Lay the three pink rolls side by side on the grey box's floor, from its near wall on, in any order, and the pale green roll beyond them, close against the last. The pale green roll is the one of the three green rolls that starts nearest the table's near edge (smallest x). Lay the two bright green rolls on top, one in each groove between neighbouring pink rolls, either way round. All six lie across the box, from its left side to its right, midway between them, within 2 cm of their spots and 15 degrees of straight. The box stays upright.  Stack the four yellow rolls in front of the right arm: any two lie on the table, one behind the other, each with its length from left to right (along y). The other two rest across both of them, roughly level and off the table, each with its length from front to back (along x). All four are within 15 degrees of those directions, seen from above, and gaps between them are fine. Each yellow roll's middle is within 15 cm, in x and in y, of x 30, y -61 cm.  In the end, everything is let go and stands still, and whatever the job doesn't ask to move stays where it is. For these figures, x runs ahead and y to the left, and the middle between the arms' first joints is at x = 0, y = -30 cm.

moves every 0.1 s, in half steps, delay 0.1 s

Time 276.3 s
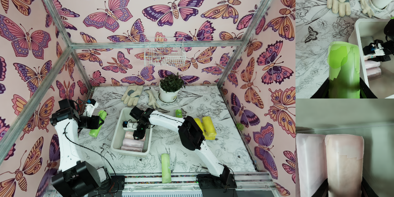C550 R476715345463592486514520597041 L430666346536582545592475471042

R501500506500500500513
R503500506500500500510
R506500503
R507486495
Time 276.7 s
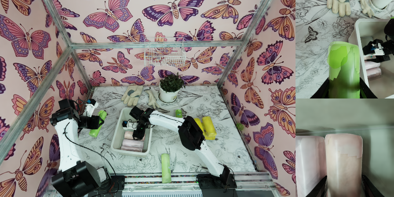C550 R475715346462592488514519597053 L430666346536582545592475471042

R508474489
R506458483
R505440478
R502414488
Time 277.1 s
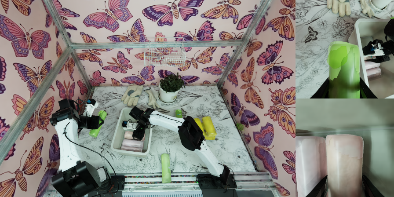C550 R475715345463592488514519597053 L430666346536582545592475471042

R496390497
R496356501501502508500
R504348501501504510500
R519346493502508514500
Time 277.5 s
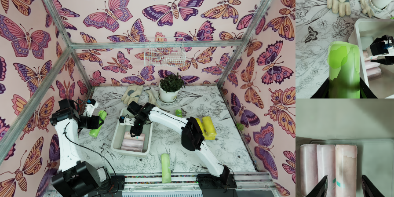C550 R472700347459591491513516598053 L430666346536582545592475471042

R522328489507510523500
R536334475504524517514
R545348464499534508514
R571412441491552489516
